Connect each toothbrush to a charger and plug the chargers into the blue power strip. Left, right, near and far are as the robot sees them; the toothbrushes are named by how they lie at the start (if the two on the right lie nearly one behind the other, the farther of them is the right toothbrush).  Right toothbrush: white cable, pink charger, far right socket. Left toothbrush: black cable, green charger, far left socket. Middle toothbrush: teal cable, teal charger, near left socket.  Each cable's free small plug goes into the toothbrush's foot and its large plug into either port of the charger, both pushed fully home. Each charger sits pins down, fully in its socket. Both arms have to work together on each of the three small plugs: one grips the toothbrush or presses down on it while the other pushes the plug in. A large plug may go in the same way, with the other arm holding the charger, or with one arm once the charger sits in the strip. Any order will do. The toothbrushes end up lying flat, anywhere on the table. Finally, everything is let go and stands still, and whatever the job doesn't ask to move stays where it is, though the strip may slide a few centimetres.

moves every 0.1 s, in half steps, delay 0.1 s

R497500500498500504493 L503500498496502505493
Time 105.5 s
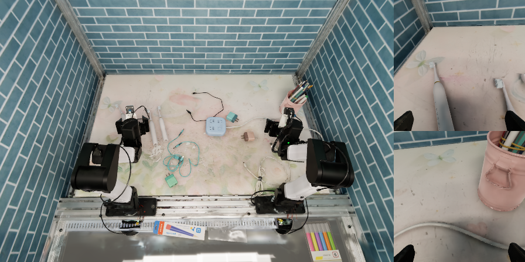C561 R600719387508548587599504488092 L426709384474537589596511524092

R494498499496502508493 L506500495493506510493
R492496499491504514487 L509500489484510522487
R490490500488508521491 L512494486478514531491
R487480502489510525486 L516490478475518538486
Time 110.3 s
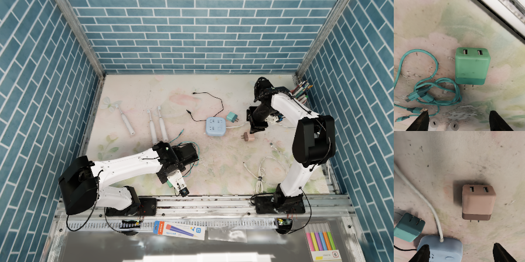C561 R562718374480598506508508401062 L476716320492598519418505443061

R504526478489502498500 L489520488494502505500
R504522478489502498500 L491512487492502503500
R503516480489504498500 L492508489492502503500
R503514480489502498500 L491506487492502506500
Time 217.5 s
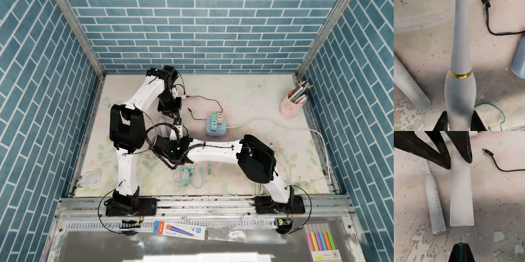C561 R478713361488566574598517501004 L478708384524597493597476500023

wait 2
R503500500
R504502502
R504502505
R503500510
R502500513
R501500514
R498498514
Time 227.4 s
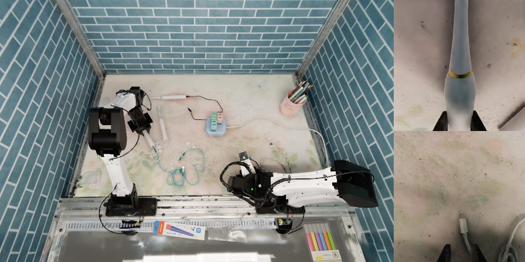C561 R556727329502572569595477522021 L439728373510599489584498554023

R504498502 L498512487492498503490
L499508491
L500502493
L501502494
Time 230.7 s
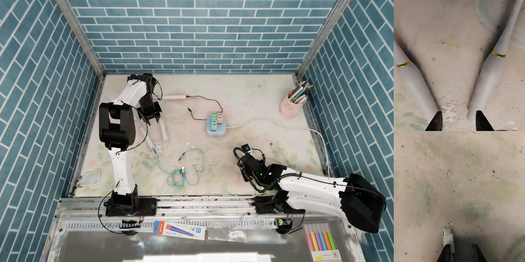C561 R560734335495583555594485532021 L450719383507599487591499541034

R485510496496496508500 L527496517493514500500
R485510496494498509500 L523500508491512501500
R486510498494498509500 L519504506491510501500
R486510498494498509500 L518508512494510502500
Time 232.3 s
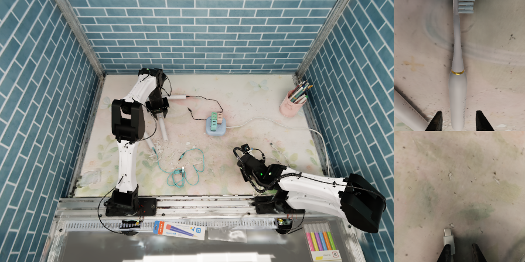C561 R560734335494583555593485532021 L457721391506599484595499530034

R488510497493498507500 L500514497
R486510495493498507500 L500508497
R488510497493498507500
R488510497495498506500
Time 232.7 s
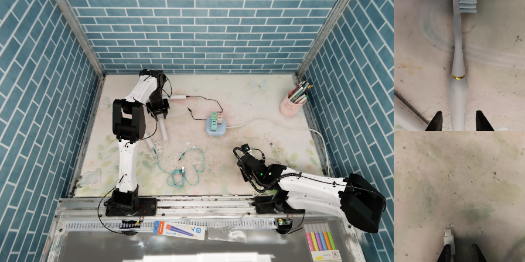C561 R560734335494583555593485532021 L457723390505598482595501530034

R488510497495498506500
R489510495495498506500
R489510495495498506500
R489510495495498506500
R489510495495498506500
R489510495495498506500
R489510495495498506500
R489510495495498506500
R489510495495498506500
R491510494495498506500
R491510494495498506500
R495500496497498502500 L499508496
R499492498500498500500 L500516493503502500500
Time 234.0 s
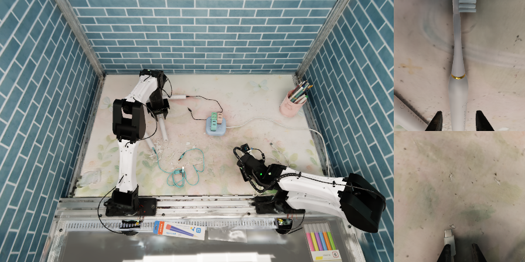C561 R559734336494583555594486532021 L457723390505598482595501530034

R493494497 L501530492
R488498497 L503526498507502500500
R488498497 L506512508510502497500
R484496499 L505506514513500498500
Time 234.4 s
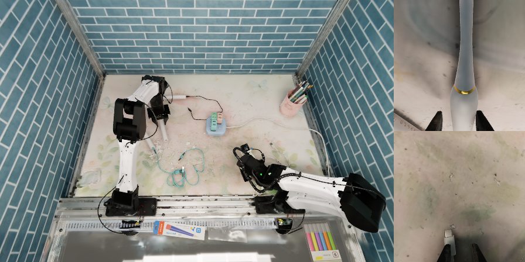C561 R559734336494583556593485533021 L457730386503597478596503529034

R482496498 L504500516513500498500
R480496500496502505500 L503498515510500497500
R479496498497500507500 L503498515510500497500
R480496500499500508500 L503498515509500499500
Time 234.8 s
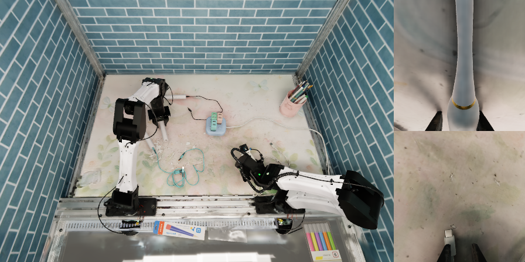C561 R559733336496583556593482533021 L457732386504598479596503529034

R482496498497500510500 L502498513509500499500
R480504497494500509500 L502498513509500499500
R478510496491500511500 L502498513509500499500
R476512498492500513500 L502498513509500499500
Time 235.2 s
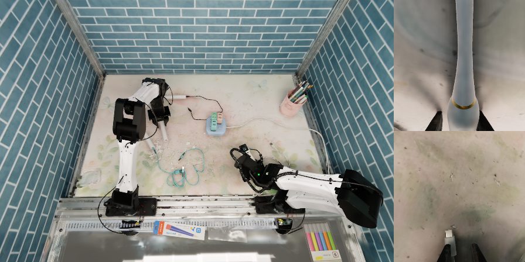C561 R559733336497583556593482532021 L457732386504598480596502529034

R476510498493500515500 L502498513507500500466
R476510495492498513500 L504498512506500498466
R478510494492498513500 L499498508504500499477
R485510493493498510500 L499496506504500499477
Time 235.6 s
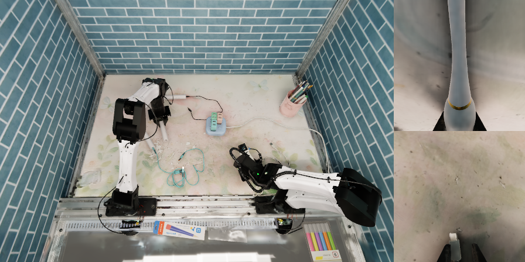C561 R557734336494583555593485533021 L458732387504598481596502529023

R495504496496500505500 L499496506503500500477
R500504497 L499496506
R503504498 L499496506
R503504498 L499498506
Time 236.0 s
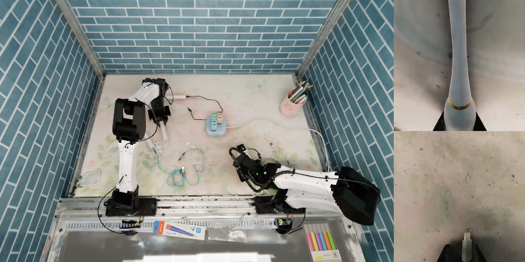C561 R555735335491584553593488534021 L458732387504598482596501529023

R505504496 L499496506
R505504496 L499496506
R505504496 L499498506
R505504496 L501496504
R505504496 L500498503
R505504496
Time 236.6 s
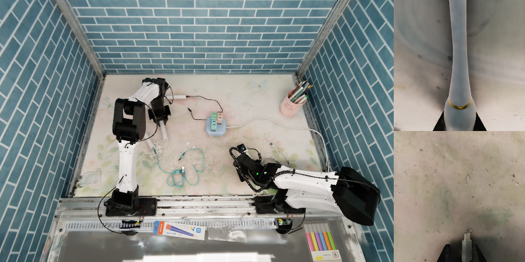C561 R555735335491584553593489534021 L458732388504598483596501529023

R505504496
R505504496
R505504496
R503502498
R506504498
R507504500
R510504500
R513506501
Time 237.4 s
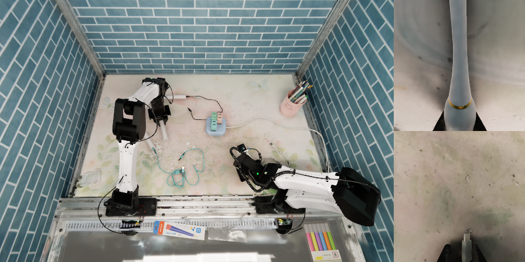C561 R555735335490584553594490533021 L458732388504599483596501529023

R510506500
R510506500501498494500
R510506497500498493500
R510506497500498493500
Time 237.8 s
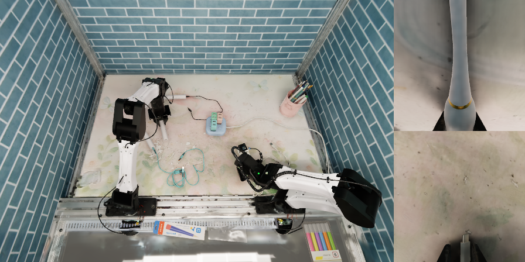C561 R555735336489584553594492533021 L458732388504599483596501529023

R510506497500498493500
R510506497500498493500
R510504497500498493500
R510506497500498493500
R510506497500498493500
R510506497500498493500
R509506496500498493500
R509506496500498493500
R509506496500498493500
R510506497500498493479
R510506497500498493479
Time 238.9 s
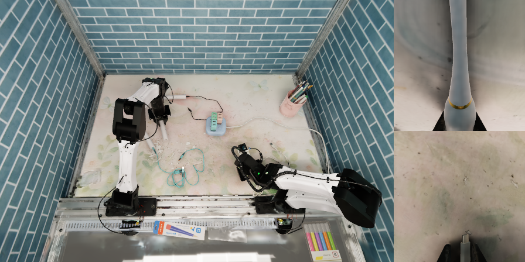C561 R555735336489584553594492533015 L458732388504599483596501529023

R510504497499498491492
R510504497500498493493
R510504497500498493493
R509504499500498493493
R510504497500498493493
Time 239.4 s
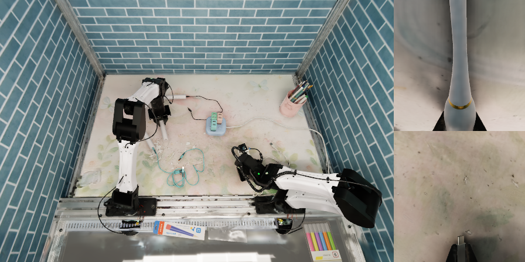C561 R555735336489584553594492533008 L458732388504599483596501529023

R510504497498498494493
R508502497
R508504497
R508504497
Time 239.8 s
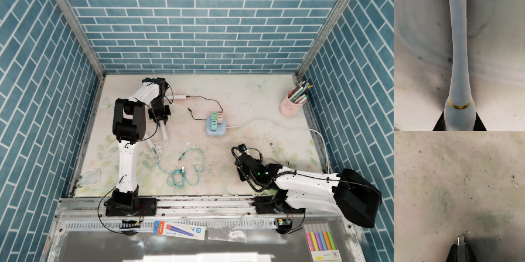C561 R555735336489584553594491534008 L458732388504599483596501529023

R508504497
R508502497
R508502497
R508504497
R508504497
R506504498
R505502496
R505502496
R503502498
R505502496
R503502498
R503502498
R502504496
R502502496
R502502496
hold
R502502496
R502482496 L500480500
R502464496 L500462500
R496454498497496500493 L514452495500494497490
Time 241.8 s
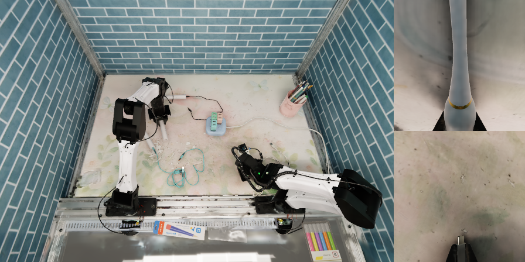C561 R557735335492585552593488534008 L458731388504598483596501529023

R481446508502490506493 L527452486500490497490
R459438522505484514493 L548454471499482496490
R443430531510478520493 L569444465503476493490
R436432534511478522493 L570444467504474492490
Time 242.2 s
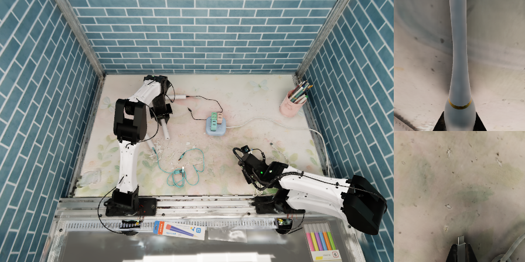C561 R563734331498589545591483538008 L462727387504598482595502532023

R431430535512476523493 L571446461503472493490
R430428536512476523493 L572454460500470493490
R429424539513474525493 L573458457498470494490
R428422540514474527493 L579460456498468494490
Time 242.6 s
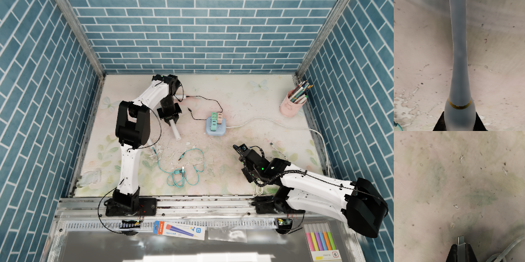C561 R560730331494591541586484548008 L473721382508598484592499540023

R429422539514474527493 L581460454500468493490
R429422539516474526493 L576460455499468491490
R430420540517472527493 L577464460499466491490
R430418540517472527493 L579470463500466490490
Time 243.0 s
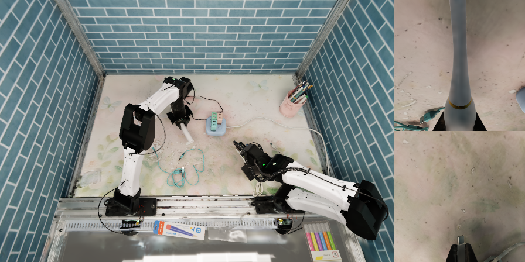C561 R557726332489592538581486557008 L486717375512598484587498550023

R430418540517474527493 L577474467500466490490
R430418540520472528493 L580478464500468490490
R432418539519472526493 L581478466502466489490
R435422540519474526493 L578480468502468489490
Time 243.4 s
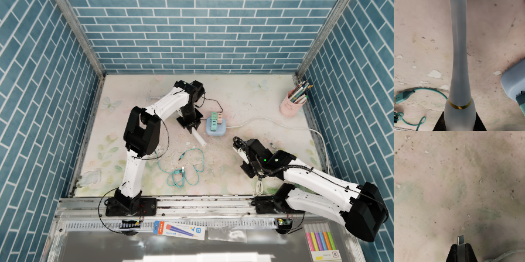C561 R555722332483592535574489566008 L498716368515598484580497559023

R439428539519480526493 L555480480503474490490
R441434538519484526493 L547480486503476490490
R444440538518488524493 L542482487501476492490
R443438541520488525493 L541482488501478492490
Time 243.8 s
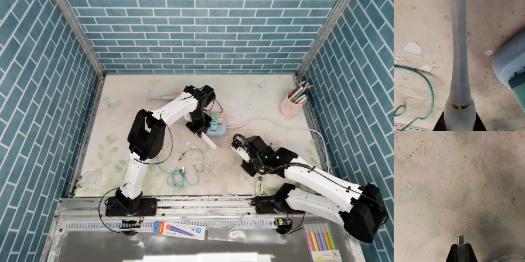C561 R553720333480593532569490572008 L508716364518597485574496567023

R443436544521490526493 L541482488500480490490
R444436543521492526493 L538482488500484490490
R446436544521494526493 L533482491503486490490
R446436544521494526493 L523484498503488490490
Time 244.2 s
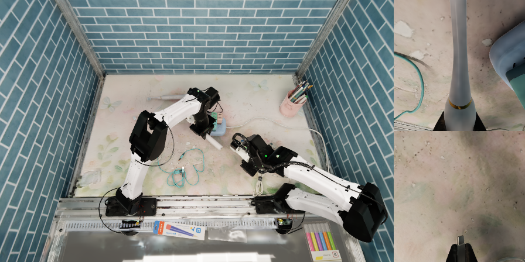C561 R552719333479593530566491574008 L512716361520597486569496572023

R442440546521496526493 L522484499503488490490
R439440549523496525493 L520484498501488492490
R434440552523496525493 L523484494501488492490
R429438556524496527493 L526484491501490492490
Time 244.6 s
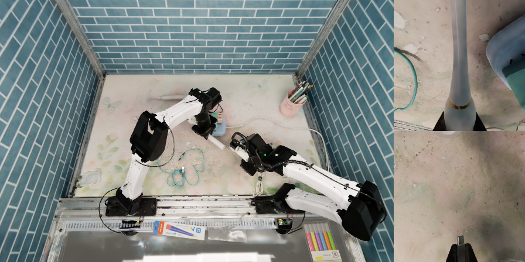C561 R552720333479593529565491575008 L514716361522597487566495575023

R432436556525496529493 L521484492501492492490
R436436551525498529493 L515486497503492493490
R439434549525498529493 L510486500503494493490
R441434548525498529493 L508486501503494493490
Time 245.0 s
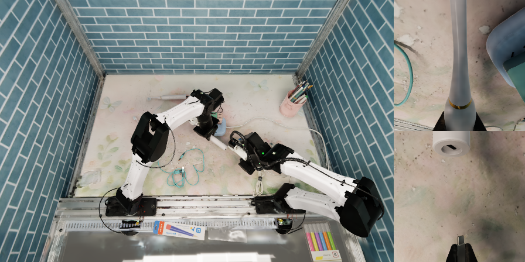C561 R551720334479594529565491575008 L516715360523596487565495576023

R441436548525496529493 L507486500503496493490
R442436546525496529493 L507486500503496493490
R446444541523498525493 L506486498501498494490
R459458532518498522493 L504486499
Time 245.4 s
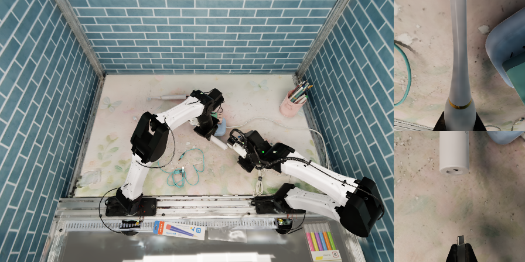C561 R548716337475591532565491575008 L517715360524596487564494577023

R472472523513500515493 L504490499
R483482517510500510493 L503496500
R491488511506502508493
R495494506
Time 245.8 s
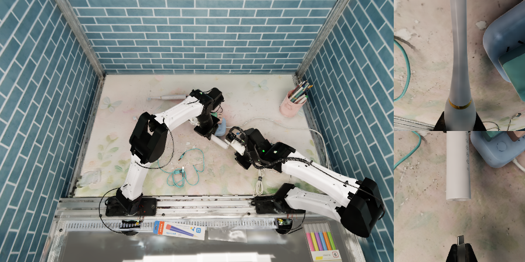C561 R543713340469587537565491576008 L517714360526596488563493577023

R500498503
hold
R503504498
R503504498
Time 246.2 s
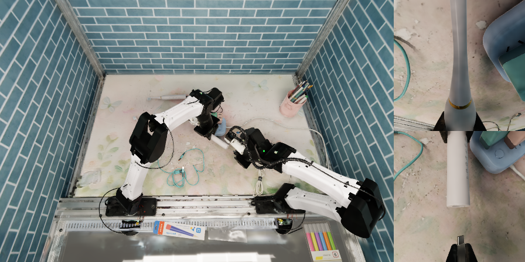C561 R542712340467586539565491575008 L517714360526596488563493577023

R503504498
R503504498
R503504498
R502504496
R503504498
R503504498
R503504498
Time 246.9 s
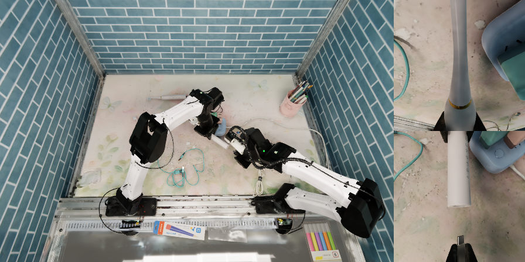C561 R542712340467586539565491575008 L517714360526596488563492577023

R502504496
R498504501
R494504505
R488504511
R485504513
R481498518
R476490522
R476486522505500504493
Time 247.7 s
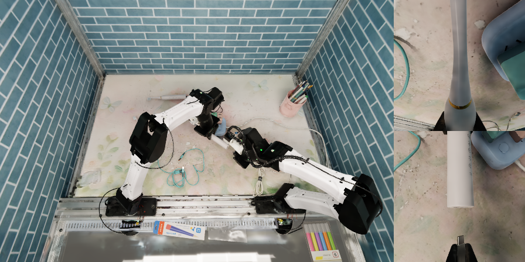C561 R542714341469588536565492575008 L517714360526596488563493577023

R476486522505500504493
R478488521
R481488518
R483490514
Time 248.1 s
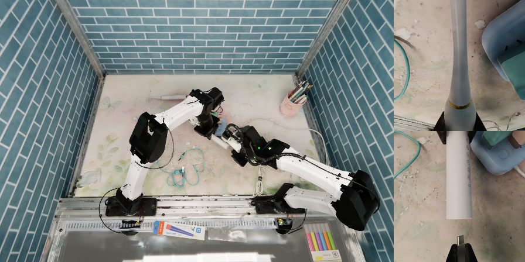C561 R540714342469588537566492575008 L517714360526596488563493577023

R487488512
R488490511
R488490511
R488490511
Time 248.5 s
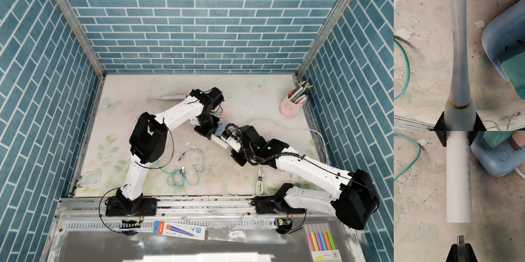C561 R540714343468587537566492575008 L517714360526596488563493577023

R490490510
R493494507
R497498502
hold
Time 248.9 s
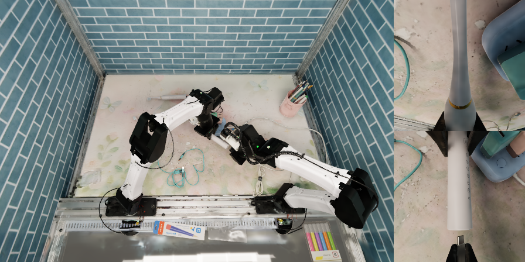C561 R538712344467586538565492575008 L517714360526596488563493577023

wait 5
R497500502
R495502506
R491500509
R488498511
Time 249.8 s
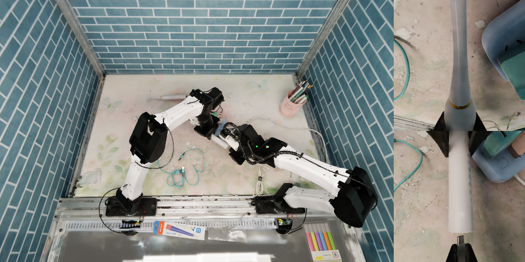C561 R538713344467587537565492575008 L517714360526596488563493577023

R488496511
R488498511
R490500510
R493500507
